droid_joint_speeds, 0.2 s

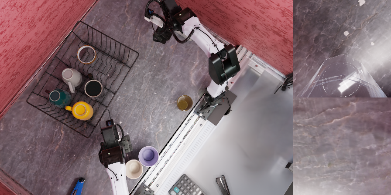R joints -20 99 80 -52 -17 -25, 381 -391 129, 37 16 -91, 15 -98 -11, 84. L joints -38 86 64 -59 0 0, 227 126 109, 13 -11 -99, -61 -79 1, 79. Camera 138 38 1352, 9 -12 -99, -80 -60 0

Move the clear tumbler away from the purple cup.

[-0.25, -0.13, -0.18, 0.04, -0.04, -0.14, 0.10, -0.20, 0.15, 0.18, -0.02, -0.03, -0.04, 0.59]
